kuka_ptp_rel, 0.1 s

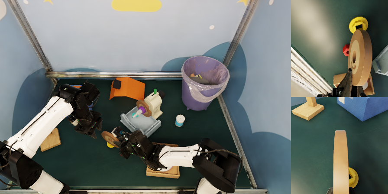R joints 60 92 40 26 -1 0, 226 79 120, 46 78 -43, 86 -51 -1, 12. L joints -23 91 91 -90 14 -92, 226 161 208, -8 -22 -97, 92 -39 1, 38. Camera -133 -43 882, 64 -2 -76, 0 -100 2

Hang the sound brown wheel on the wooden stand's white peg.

R: PTP_REL {A1 0.58, A2 0.21, A3 -0.04, A4 0.29, A5 0.04, A6 -0.01}
R: GRIP(0.0)
L: PTP_REL {A1 -0.05, A2 -0.02, A3 -0.03, A4 0.02, A5 0.00, A6 -0.03}
L: GRIP(37.8)
